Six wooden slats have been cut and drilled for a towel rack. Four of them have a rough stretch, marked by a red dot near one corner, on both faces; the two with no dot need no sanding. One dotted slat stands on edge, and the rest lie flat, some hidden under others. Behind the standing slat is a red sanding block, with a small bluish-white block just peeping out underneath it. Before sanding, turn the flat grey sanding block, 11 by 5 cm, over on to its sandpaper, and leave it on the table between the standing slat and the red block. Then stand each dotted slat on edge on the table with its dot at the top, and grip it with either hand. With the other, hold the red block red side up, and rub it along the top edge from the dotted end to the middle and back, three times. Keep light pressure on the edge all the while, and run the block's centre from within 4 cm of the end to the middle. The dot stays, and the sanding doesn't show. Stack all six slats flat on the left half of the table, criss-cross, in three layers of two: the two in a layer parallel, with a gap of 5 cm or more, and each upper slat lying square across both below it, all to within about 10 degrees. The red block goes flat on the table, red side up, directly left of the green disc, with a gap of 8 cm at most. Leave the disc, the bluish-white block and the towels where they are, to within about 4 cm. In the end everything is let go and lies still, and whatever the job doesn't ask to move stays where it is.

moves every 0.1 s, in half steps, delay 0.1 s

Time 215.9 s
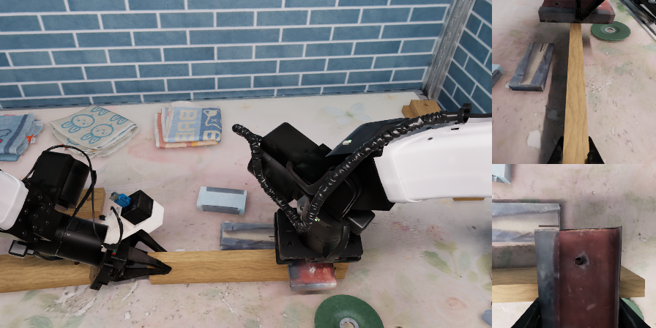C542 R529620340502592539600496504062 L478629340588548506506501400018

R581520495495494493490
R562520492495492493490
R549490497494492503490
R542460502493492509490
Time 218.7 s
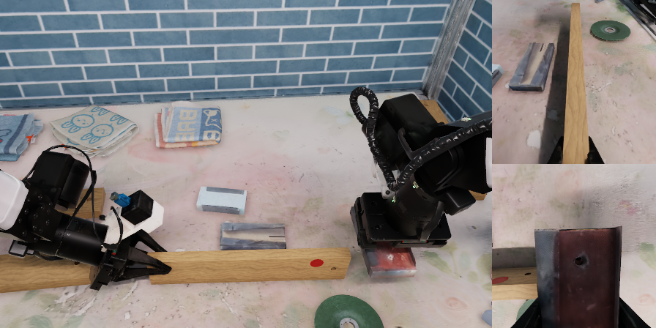C542 R556617344501594534600498503062 L478629340588548506506501400018

R561508527504478503490 L500500500500500500527
R551512523504478503490 L500500500500500500522
R530534518504480503490 L509482495500504488500
R510556516504480503490 L513478494500504486500
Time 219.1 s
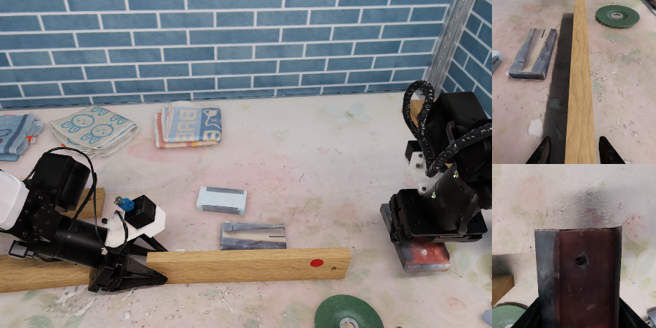C542 R568619347500594534600498506062 L476632341584554508508502400044

R500562512502484502490 L513478494500506486500
R498560514504490503490 L508464497500506486500
R495548522510494503490 L504450501504504486500
R493538523512494504490 L490434503503504490500
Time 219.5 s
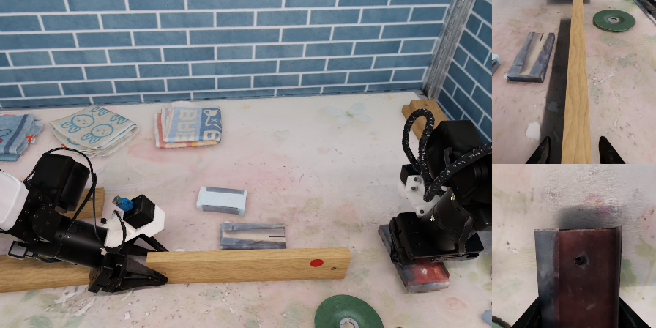C542 R570630346499595530599497512062 L477631340585552506507500400044

R493528519509496505490 L479420505505502493500
R493516521509496505490 L472418500505504495540
R494514513506498503490 L469428488499504496540
R495514505 L476442481502504502532
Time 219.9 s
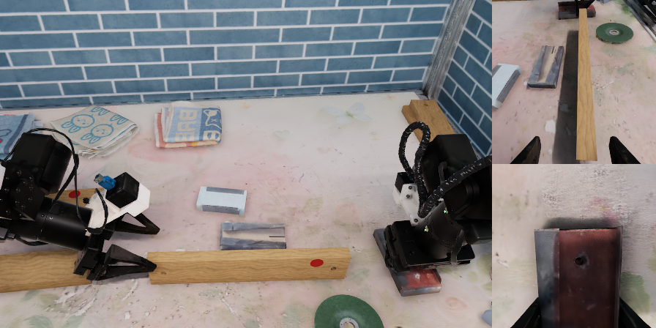C542 R569635348497594535599498513062 L472620343586550510509504400083

R496516499 L485448480505502507511
R496514499 L494454485512502512506
R496514497 L495460495520498517500
R498514500500498502519 L496468501522496519500
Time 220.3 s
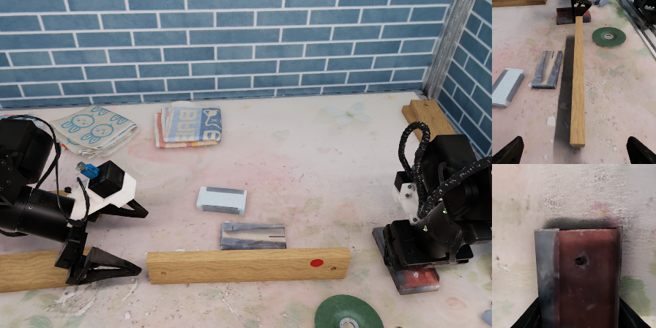C542 R569635348497594535599498513062 L469614340584553512509508401093

R498514498500498502519 L495472503523494521500
R496514497500498502517 L496476501521494521500
R496506501 L494480499519492523500
R495482503 L492484499519490523500
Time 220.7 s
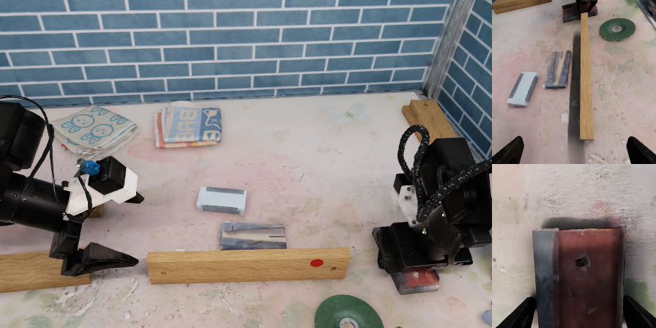C542 R569636349497594535599498513080 L469609341579557520509522403093

R497458506502498500500 L492486499519490523500
R494430503502496502500 L492486499517490523500
R491402505504494503500 L492486501515490520500
R492406503504494503500 L492490501512490518500
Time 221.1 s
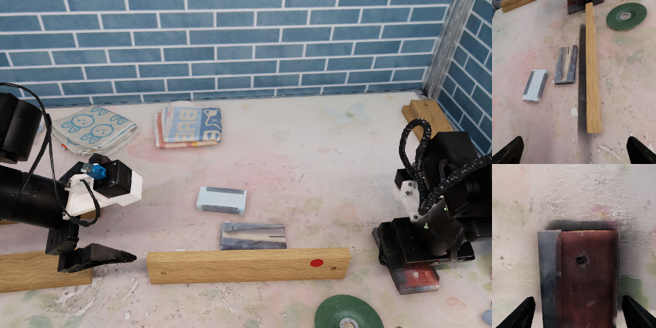C542 R569630350497593537599498513080 L468606341572563530508535407093

R479420491501482504473 L492486503516490518500
R469438477497470504473 L492482503518490519500
R457446476497456506486 L492478503522490519500
R446446480501448506500 L490478503521488521500
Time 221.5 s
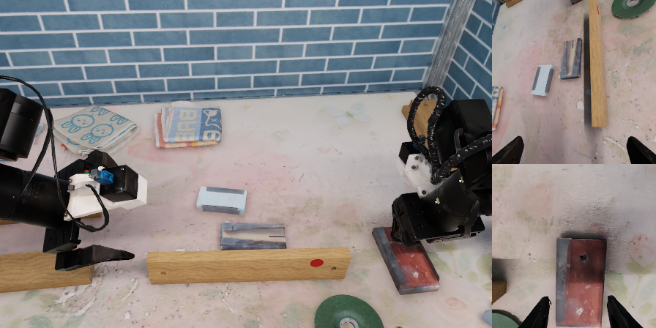C542 R567621350493592538598499520053 L468604341566566536507542410093

R440454483505442509500 L489478505523488521500
R436460483507440509500 L489478507523488521500
R436466483507440511500 L487476508523486521500
R435466487509440511500 L487476508523486521500
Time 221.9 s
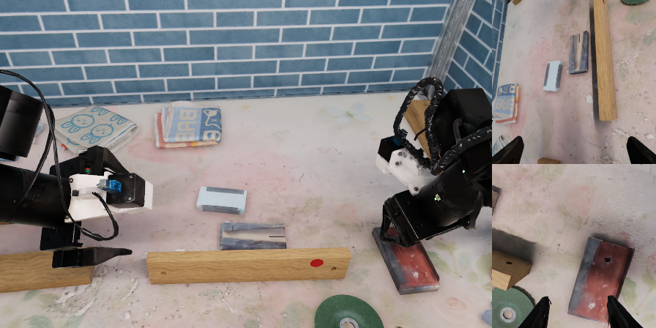C542 R560617348481592535590501544053 L467601341559567545504553415093

R435466489510440512500 L487472508525486522500
R433468489510438512500 L486470510526486520500
R433470489508438513500 L486466512527486520500
R433470489508438513500 L484464512527484520500
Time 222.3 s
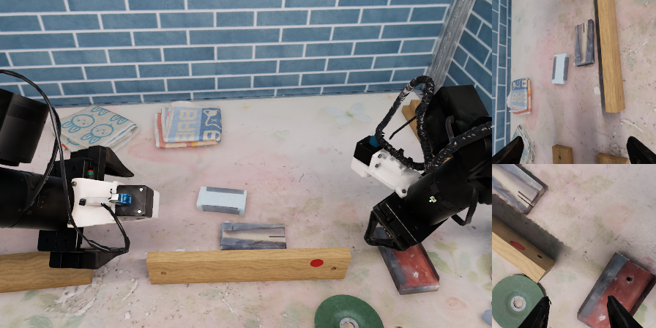C542 R552615346467589531572502570053 L466599340549568554500562422093

R433472487508438513500 L486462512529486520500
R434472483508438513500 L486458514531486521500
R434472483506438513500 L484456516532486519500
R434472483506438513500 L484454516532486519500
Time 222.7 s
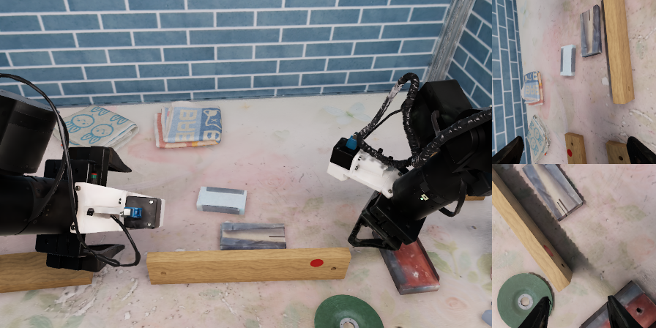C542 R545614346458587524552502585053 L466597340541567562495569428093

R434472481506438513500 L484450516534486519500
R435474477506438513500 L486448516534486519500
R435474477506440513500 L486448516534486519500
R437474475504440515500 L486446516534486517500
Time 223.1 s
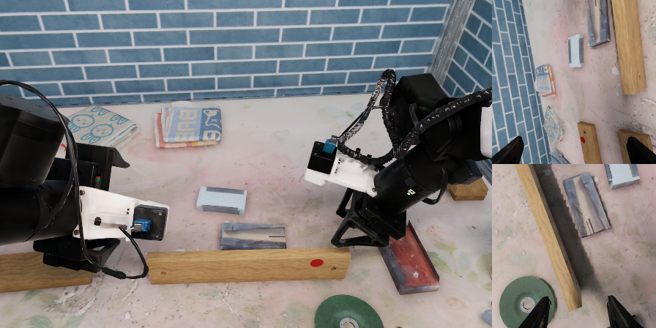C542 R537613345449585513526500597053 L465595340533564570489576436093

R452476479502456512500 L488448516529488510500
R464488481501466510500 L488448516527488508500
R471500480499472510500 L490448515525488506500
R472506482499474508500 L494448513526490504500
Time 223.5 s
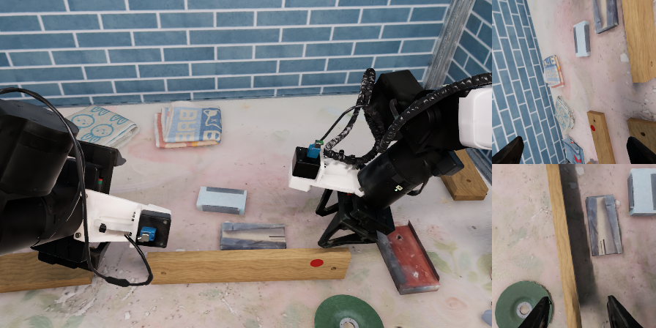C542 R531613344445583504505498600053 L463593341524560576482580443093

R474504484499478508500 L496450514524492501500
R478502487499484508500 L496450514522492499500
R481502489499490508500 L498452514521494497500
R484506488497492508500 L500454512519494495500
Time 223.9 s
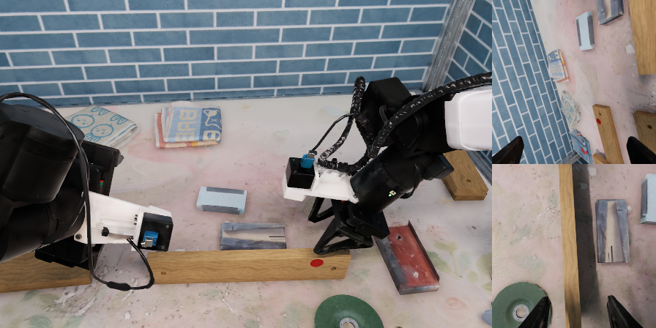C542 R530615344444583501498497600053 L463592341521558579479582446093

R486510486497494508500 L502454512519494495500
R486510486495494507500 L503456510517496492500
R486504486495494507500 L503456510515496492500
R486498488495494507500 L503458510515496492500
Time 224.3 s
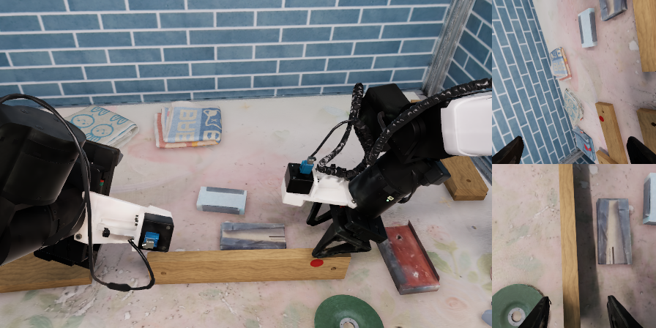C542 R529617344444583501497497600053 L462591341519556581478583448093

R486496486495494505500 L503464508513496492500
R488494484495494505500 L505472507509498493500
R488496484493494505500 L503482505505498497500
R490496484493496505500 L502492502
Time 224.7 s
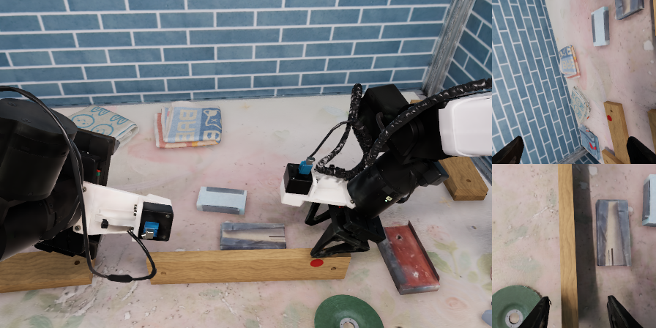C542 R529617344443582501497496600053 L462586343520551584482586452093

R490496484493496505500
R494496487 L500506498
R497496490 L500508498
R501498494 L500508498
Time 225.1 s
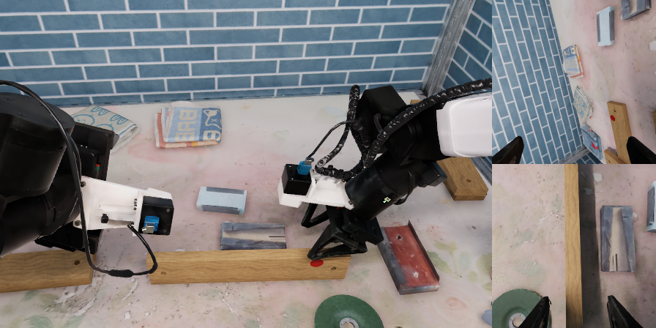C542 R528617343441581499495498600053 L463585343520549585483587453093

L500508500
L500506500
L498506498
L498504498
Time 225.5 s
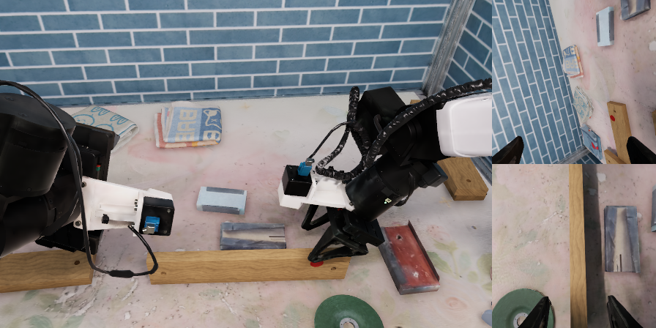C542 R528617342441581497495500600053 L463585343520550585482587453093

R499498504 L498504498
R499498504 L498504498
R499498504 L498504498
R499498504 L498504498
L500504498
R499498504
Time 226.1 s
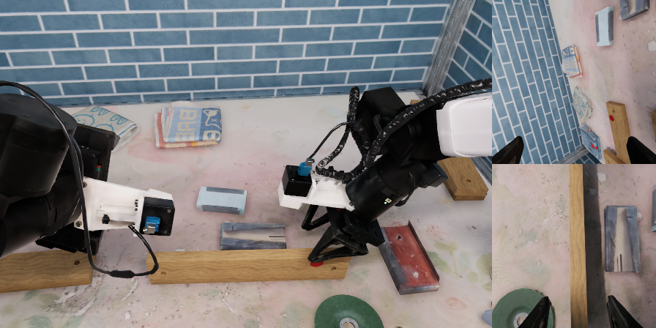C542 R528617342441581497495500600053 L463585343519550584483586453093

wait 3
R499514504
R502528502
R502556502
R502580498
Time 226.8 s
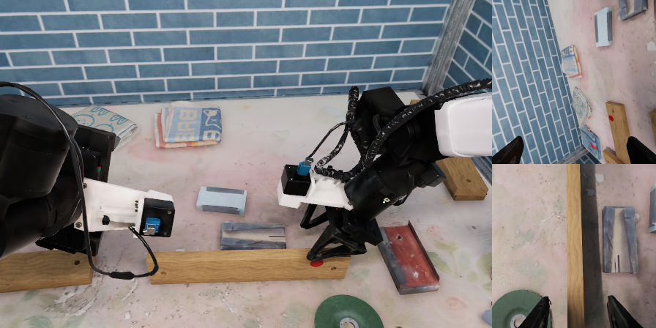C542 R527618343441581498495499600053 L463585343520550584482586453093

R502582498
R502566502
R499540508508500501500
R499526508508500501500
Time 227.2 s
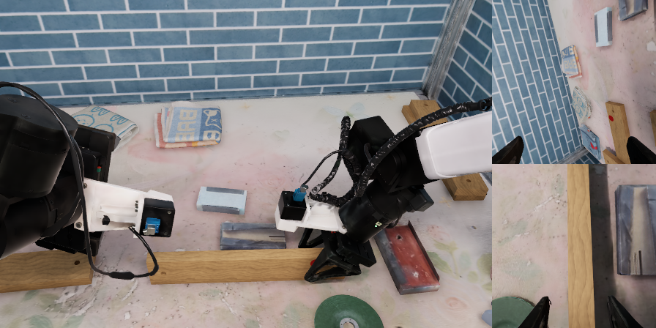C542 R528629342442581496495501600053 L463585343520550584482586453093

R501518504
R502516498
R505516493
R507516491
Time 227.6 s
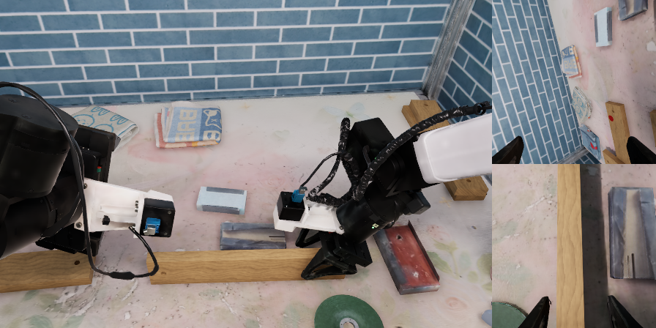C542 R527630344441581499495498600053 L463585343520550584482586453093

R507516491498500498460
R507516491498500498460
R505514493498500498465
R505510497498500498482
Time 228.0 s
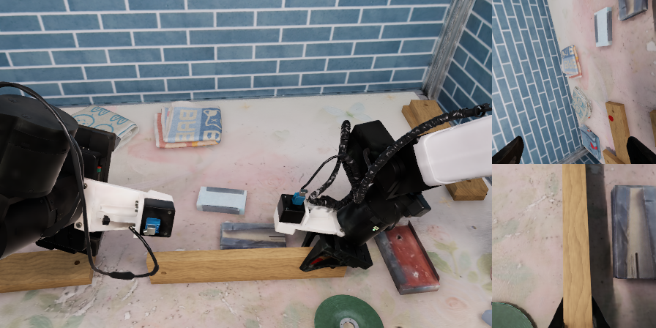C542 R527630343441581498494498600018 L463585343520550584482586453093

R505510497498500498482
R505510497498500498482
R505510497
R505510497
R502486500500500498490 L510504501
R501460506502502500490 L520508503
R497442508492504501490 L546518504
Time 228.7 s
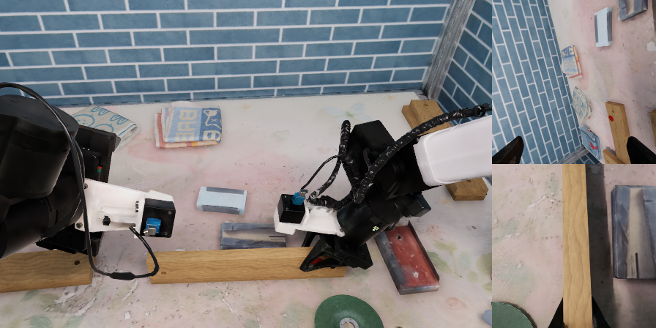C542 R527630343441581498494498600018 L463585342520550584482586453093

R494424513483506504490 L567522509
R492428515485506506490 L557512510503498494500
R477432517478508513490 L559504514505496491500
R470442514465508517490 L565494515510494485500
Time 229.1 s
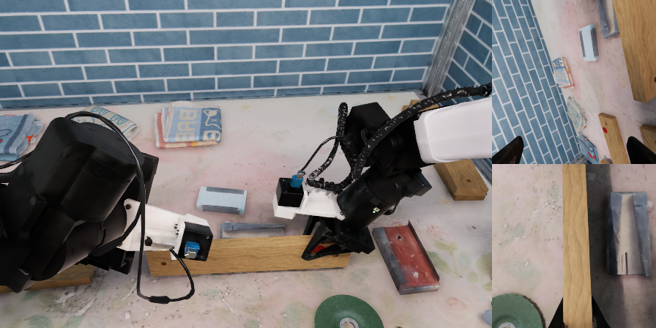C542 R527624344444582494495504600018 L473593342519555581476583450093

R468448512465508519490 L564490517510494487500
R462436515460510525490 L572494518508496487500
R460426513460512529490 L569486524510494485500
R458424512462512529490 L565484523510494485500
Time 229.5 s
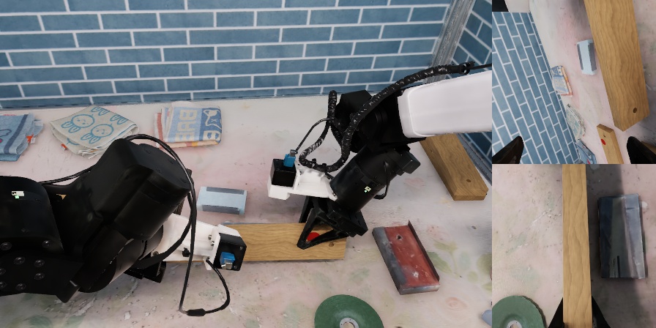C542 R525622348443581484499518598018 L482598343519555582476583450093

R460426511464512529490 L555490526508496487500
R463430503466512528490 L540488532508496487500
R467434502468510528490 L533488535508496487500
R469436502470510526490 L530488532508498489500
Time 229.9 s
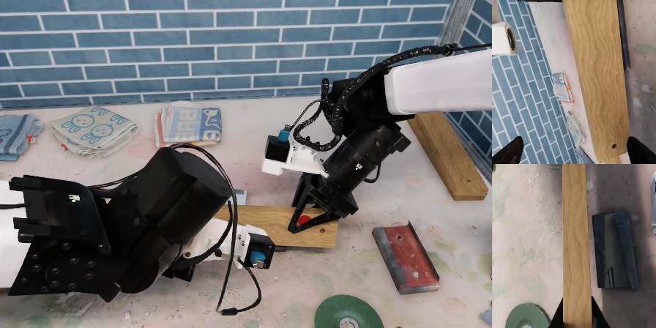C542 R521617351439575476503533594018 L489601345519554582478584451093

R471438502474508525490 L526486532506498489500
R473442502481508524490 L520482527505498491500
R476442501483508524490 L519482525505500493500
R476444501483508524490 L519484525505502493500
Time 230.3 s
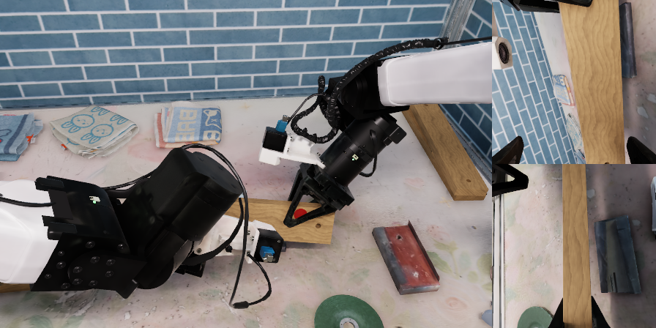C542 R520616351437573472504539592018 L491602348518552583480585451093

R475444505483508524490 L516488527505502495500
R475444507483508524490 L516490527503502494500
R477446505487506522490 L515488520503502494500
R480448501489506523490 L516484516503504494500
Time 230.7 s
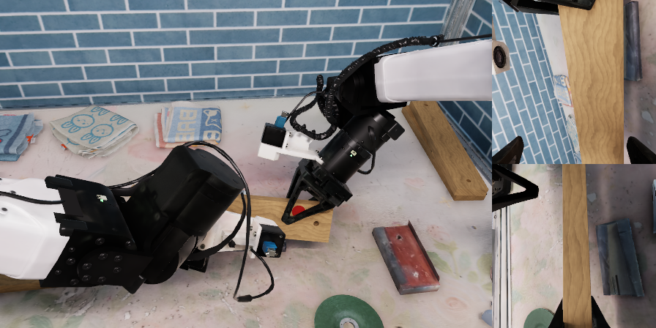C542 R519615352436570469505544590018 L491603350518552583481585451093

R482450499491506521490 L514482514505504495500
R482452499491506521490 L514482512503504494500
R482452501491506521490 L512484512
R482454501493504521490 L510484512
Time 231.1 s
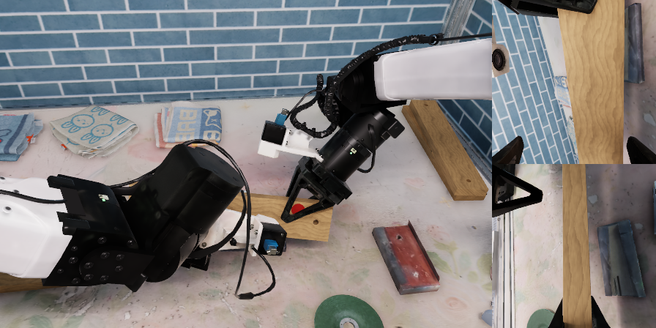C542 R519613352435569469505545589018 L492603350519551584481585452093

R482462501496504518490 L509486509
R486474496496502514490 L507490505
R490484497497502510490 L504496503
R494488497499500506490
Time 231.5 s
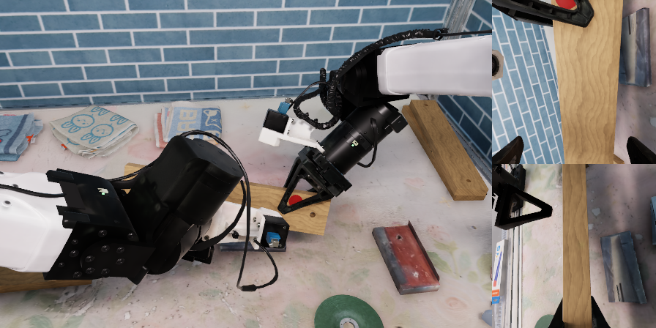C542 R517609352430563468503548588018 L493601352521550584482586453093

R496494499
R498496500
hold
hold
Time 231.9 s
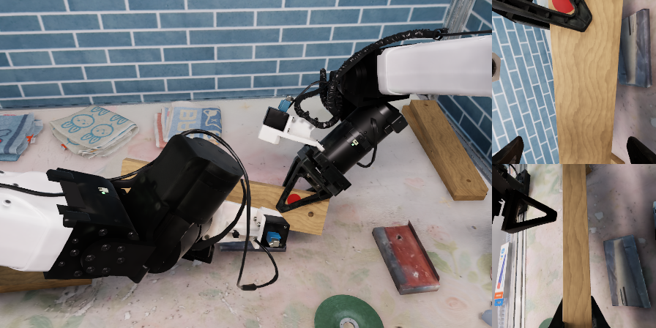C542 R517609352429562467503549587018 L493601352521550584482586453093

hold
L503508505
L507514509
L508518515
L508516517
L510510518
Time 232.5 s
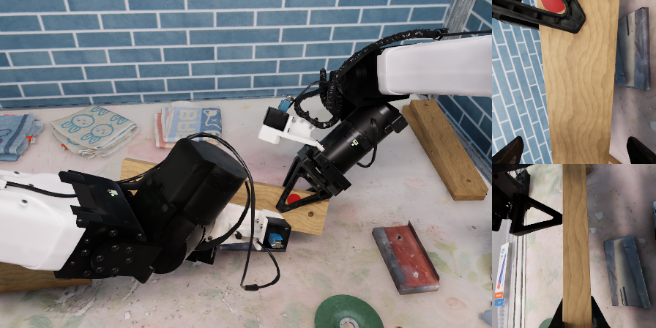C542 R517609352429562467503549587018 L494603353520551583481586452093

L510506516500500498500
L509502511
L509504511
L506506513
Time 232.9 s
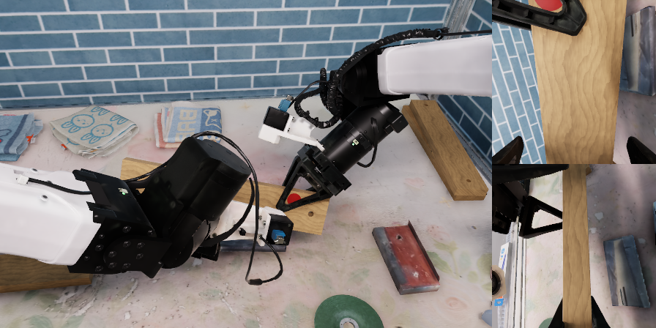C542 R517609352429562468503549587018 L495605356520551584482586452093

L506508513
L503506508
L504500503
hold
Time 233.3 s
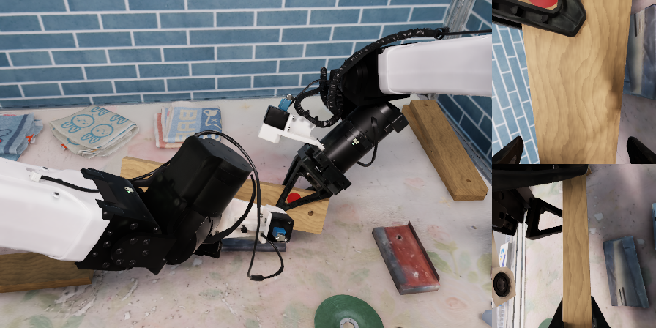C542 R517608352428562468503548588018 L495606357520551583482586451093

hold
hold
L502500500500500500460
L500500500500500500460
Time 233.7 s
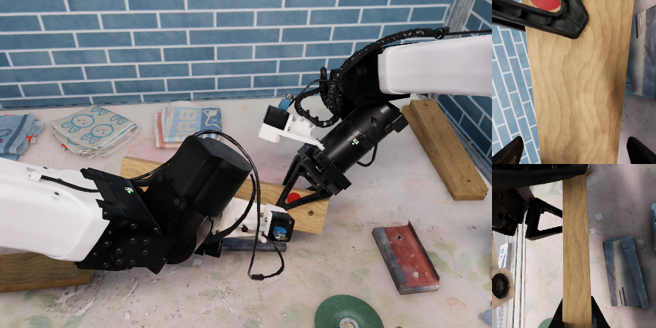C542 R517608352428562468503548588018 L495606358520551584482586452084

L500500500500500500460
R502504500 L502498500500500498460
R502504500 L502498500500500498460
R502504500 L502498500500500498460
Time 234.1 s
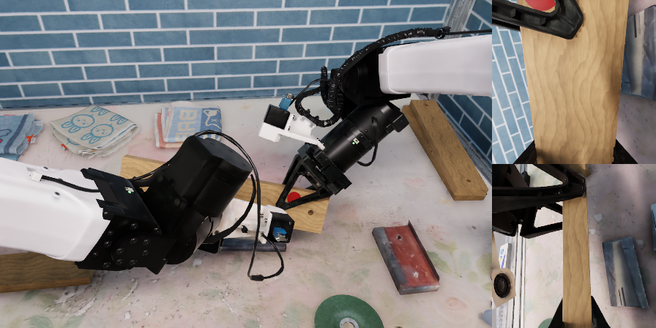C542 R517608352428562468503548588018 L495606357520552583482585451059

R502504500500500498530
R502504500500500498530
R502504500500500498525
R506510501 L500490502
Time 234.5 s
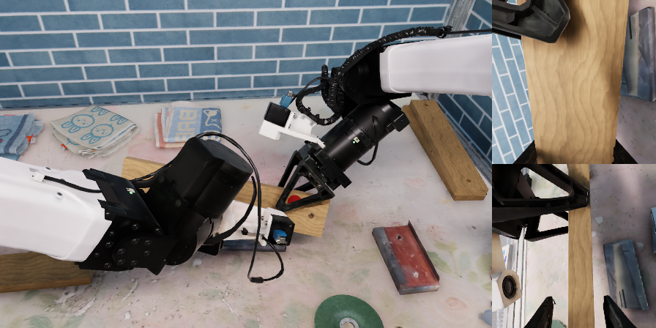C542 R516607352427561469502548588046 L496607357520553582481585450059

R506514501 L499486504505498497490
R506512499 L499488504505498497490
R504512499 L499488504
R504512499 L499488504
R514504504 L479486503
R521498507 L460486500
R537482513499500496540 L431482504
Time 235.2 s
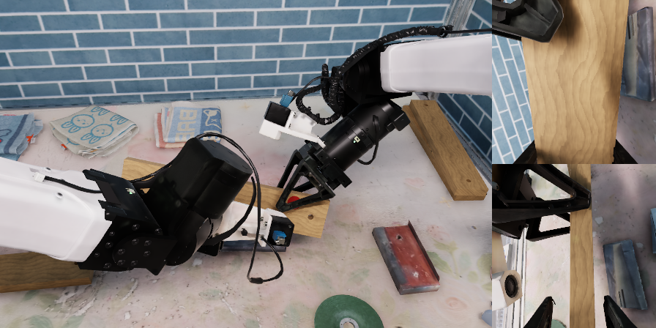C542 R517607353427561469502547588047 L494608357520553582481585450059

R552474519497502495540 L418480507503498496490
R554474516493502493521 L428478508
R562486519489508490500 L438486508497494492490
R568500520488514486500 L447494505491490489490
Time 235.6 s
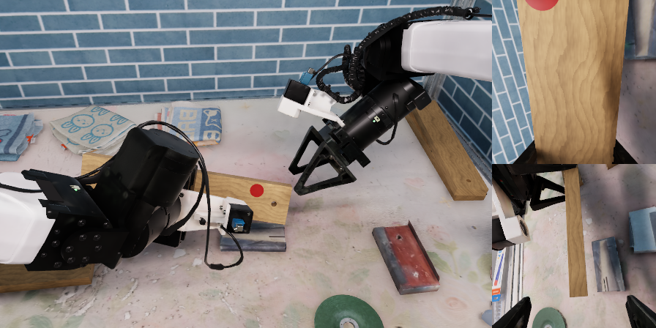C542 R524600359426563475504542591087 L479604360516551584486586451059

R575512529488524482500 L450506499484480484490
R578518535489530480500 L449518491479470479490
R577518541491534479500 L449524487475464474490
R574516547493538479500 L449524487476460472490
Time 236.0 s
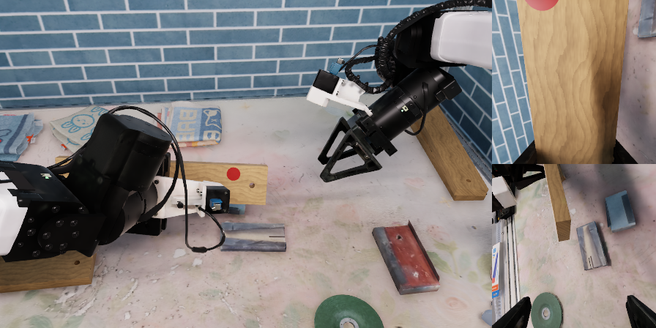C542 R534600364427566482517543588087 L472604361510554583497584446059

R575512553497538479500 L449516491478456471490
R575510555499540480500 L450506493478454469490
R575506557501540478500 L452498495480452467490
R575506557501540478500 L452496495480452467490
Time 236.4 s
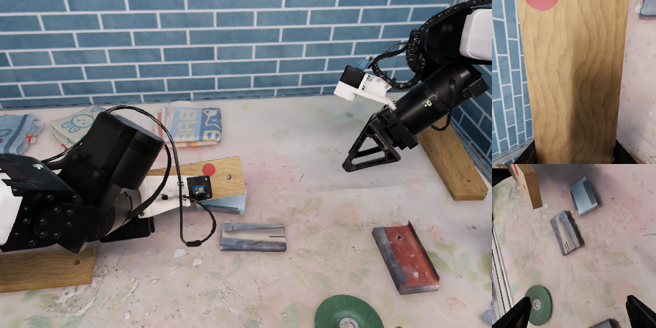C542 R547602372432573496540542582087 L463608360498564577523575438059

R577504559503542478500 L451500491478452469490
R578504561503542480500 L451504489476454468490
R580504562503542480500 L451506487476454470490
R580504564503542480500 L452510485476454470490
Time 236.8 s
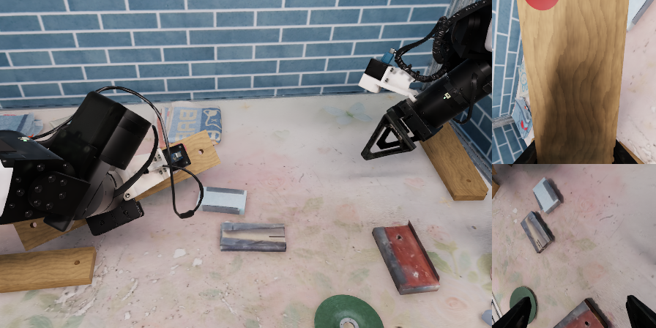C542 R557602379438578508556537574087 L455608361491570571545567441059

R580508564503542480500 L452512483474456472490
R580514562501544480500 L452514483474456472490
R582520562499544480500 L454516483472456472490
R584524564497544479500 L456520482472456472490
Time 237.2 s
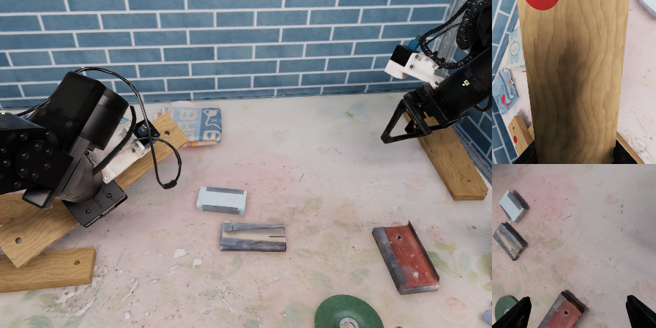C542 R569600388450583523574528561087 L446608361485577562570552451059

R586526567499544480500 L456524480470456472490
R586526567499546480500 L457524478468458471490
R586524565501546482500 L457524476468458471490
R588522567501546482500 L459526476468458471490
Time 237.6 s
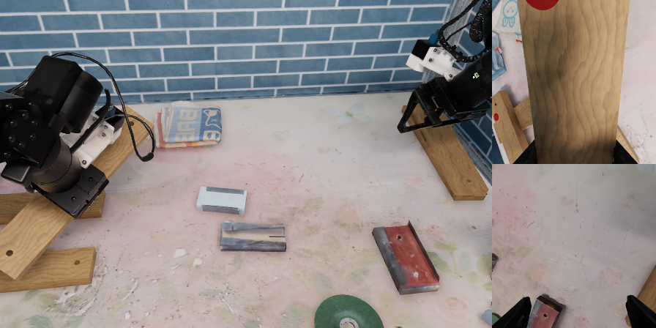C542 R580602396463587532587520546087 L437610361483585550586537465058

R590520567501546480500 L461528474468458471490
R592520567501546480500 L463532473468458469490
R590522565503546480500 L463532473468458469490
R592522565503546480500 L465532473468458469490
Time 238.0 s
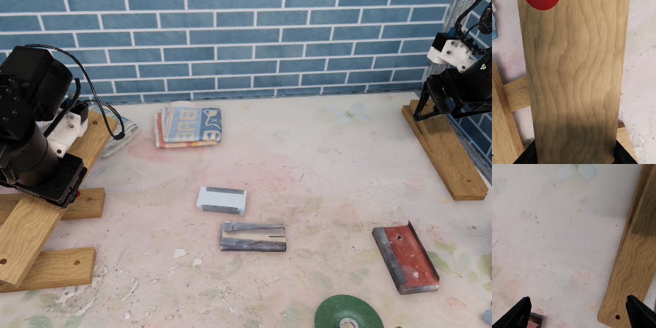C542 R590602404476589538594513530087 L430613360485590540595524481058

R590522561503546480500 L467530473468460469490
R585522558502544482500 L474528472470464470490
R568522546502536486500 L484524469473472474490
R554532536502530488500 L494530471475480478490
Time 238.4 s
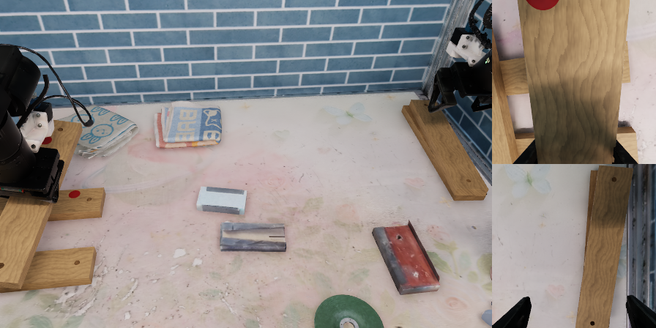C542 R602603412492590543599504511087 L421616360489595528599510503058

R544540528501524490500 L500536472476486481490
R539542526501520492500 L502540474478488483490
R535546525501516494500 L502536474480490485490
R529542520501514494500 L506528475484492488490
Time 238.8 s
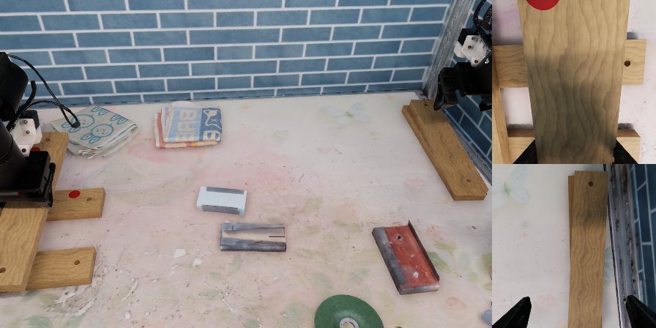C542 R605606415497590544600501504087 L419620359493597523599505510058

R524540515501512496500 L510528475485496490490
R520538513501510496500 L510530475485498490490
R517542510498508498500 L510536471485500492490
R517542510498508498500 L508542469483500492490
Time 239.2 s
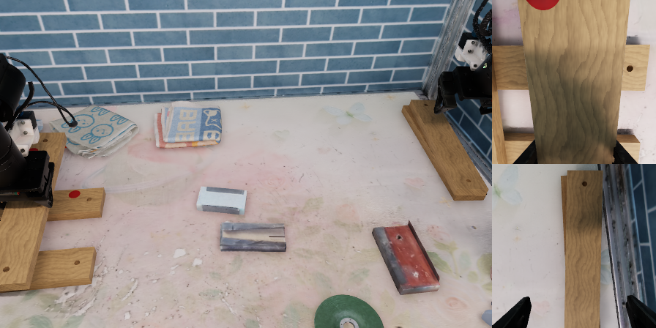C542 R606607415499589545600500503087 L419621360494597524599504512058

R517542510498508498500 L509542465481500491490
R517542508498508498500 L511536467483500492490
R515540506498508498500 L510528469483500492490
R515538506498508498500 L510524469483500494490
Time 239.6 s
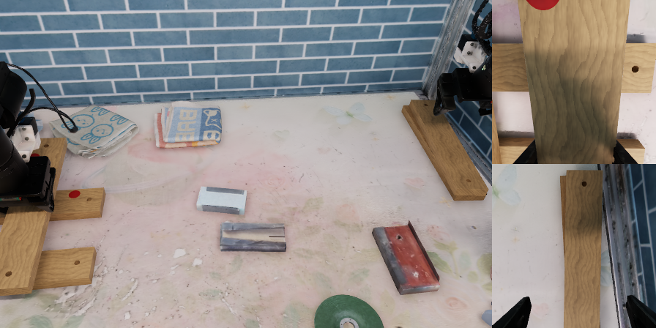C542 R606609416499589545600500503087 L419623360494597524599503513058

R515532506498508498500 L511522467483500494490
R515528508498508498500 L511522467483500494490
R515526508498508498500 L511522467483500494490
R513526506498506498500 L508520469485500494490
